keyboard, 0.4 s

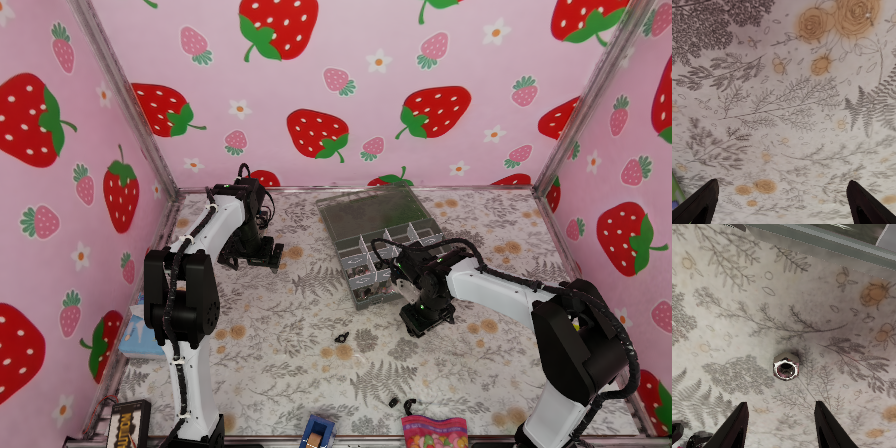R 176 842 390, -6 100 3, 85 3 53, 50. L -212 798 525, 0 100 0, 99 0 -12, 96. Camera 900, -2 77 64, 100 2 0

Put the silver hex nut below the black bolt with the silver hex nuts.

R> a2
